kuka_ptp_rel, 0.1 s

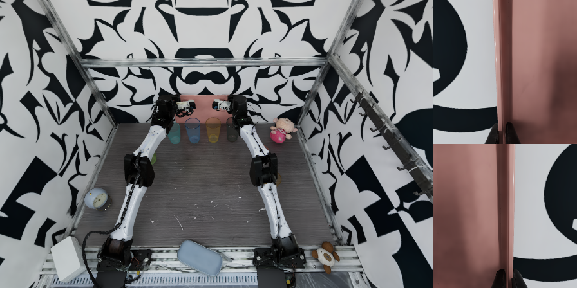R joints 14 160 156 -3 5 -88, 741 -143 224, 98 14 -11, 11 0 99, 4. L joints -13 159 155 0 -4 90, 743 148 226, 98 -15 -9, -9 2 -100, 4. Camera -121 -47 902, 62 -1 -79, -1 -100 1

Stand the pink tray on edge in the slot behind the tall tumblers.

R: PTP_REL {A1 0.03, A2 0.32, A3 0.81, A4 -0.54, A5 0.05, A6 -0.01}
R: GRIP(0.0)
L: PTP_REL {A1 0.00, A2 0.07, A3 0.24, A4 -0.20, A5 0.03, A6 0.16}
L: GRIP(0.0)
